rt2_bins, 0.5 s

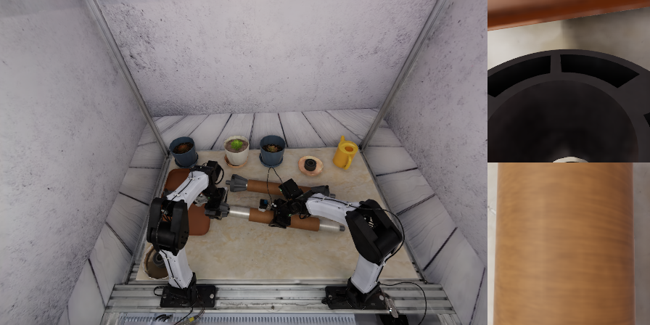R 294 -24 50, 8 56 -83, 99 -13 0, 60. L 321 196 85, -8 -22 -97, 98 -17 -4, 81. Camera -123 50 924, 65 5 -76, 1 -100 -5

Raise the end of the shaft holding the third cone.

0 129 128 129 128 127 127 199 128 123 128 128 128 128 71
